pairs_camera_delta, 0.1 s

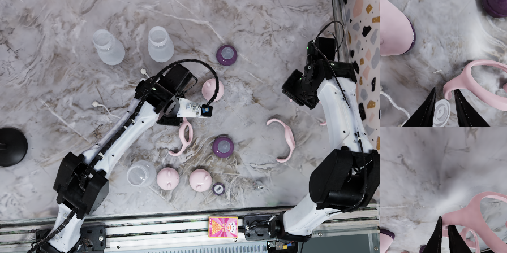R 308 -93 911, -1 9 100, 80 60 -5, 11. L -38 -44 922, 20 11 97, -12 99 -9, 31. Camera 943, 1 -10 -99

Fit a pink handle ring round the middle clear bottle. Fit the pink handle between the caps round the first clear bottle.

R: grip=-11 | L: position x=-2 y=+1 z=+9 rotation rx=-0.4 ry=-0.3 rz=-3.4 grip=+1
